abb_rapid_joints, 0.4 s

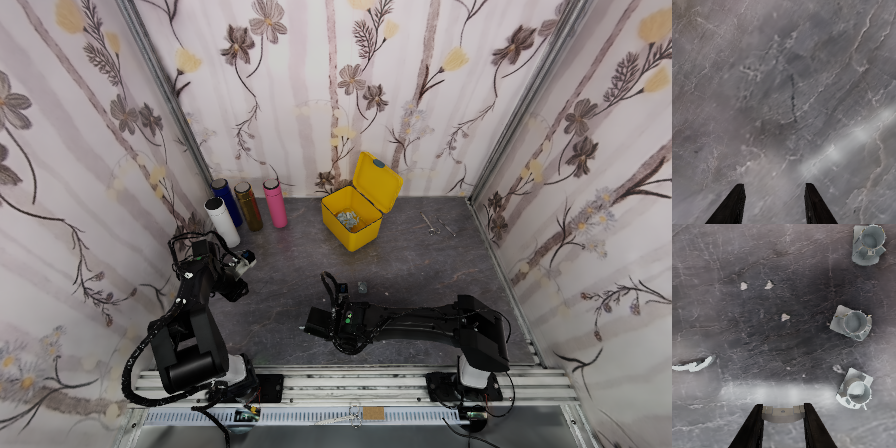R joints 76 104 76 -51 23 72, 152 40 81, 42 6 -91, 5 -100 -4, 28. L joints 23 82 52 -49 18 54, 270 362 79, 28 -20 -94, -58 -82 0, 41. Camera -131 62 897, 63 -1 -77, -1 -100 1
T_ROB_R: MoveAbsJ [75.6,104.4,75.8,-50.7,23.3,71.6], vmax, fine, tool0;
T_ROB_R: g_MoveTo 28.3;
T_ROB_L: MoveAbsJ [22.7,81.8,52.5,-49.4,17.8,54.4], vmax, fine, tool0;
T_ROB_L: g_MoveTo 41.1;

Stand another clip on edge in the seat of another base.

T_ROB_R: MoveAbsJ [84.1,106.2,68.9,-59.1,25.0,108.4], vmax, fine, tool0;
T_ROB_R: g_MoveTo 23.6;
T_ROB_L: g_MoveTo 41.4;
